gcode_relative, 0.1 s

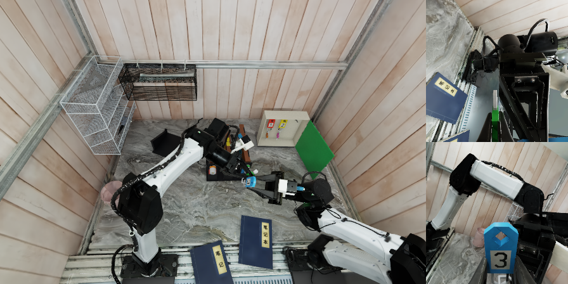R 175 -49 317, 12 96 24, 90 -21 39, 30. L 216 -50 289, -46 -83 -32, -40 -13 91, 5. Camera -106 90 878, 62 -3 -78, -4 -100 1

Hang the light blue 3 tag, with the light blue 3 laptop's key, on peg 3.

T1 G91 G1 X0.5 Y-0.1 Z0.0 A0.0 B0.0 C0.0 S0.1
T2 G91 G1 X-0.3 Y0.2 Z0.4 A0.0 B0.0 C0.0 S0.0
